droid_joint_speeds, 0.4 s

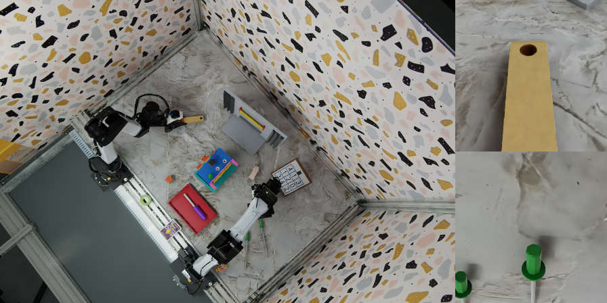R joints 8 125 103 -84 19 -50, 359 -313 77, -21 -36 -91, 87 -50 -1, 35. L joints 7 109 27 47 36 21, 381 256 21, 74 -50 -45, -55 -84 2, 26. Camera 289 -169 1508, 10 12 -99, 76 -65 0

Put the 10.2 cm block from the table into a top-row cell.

[0.00, 0.00, 0.00, 0.00, 0.00, 0.00, 0.61, -0.02, -0.61, 0.33, -1.30, 0.51, 0.53, 1.00]
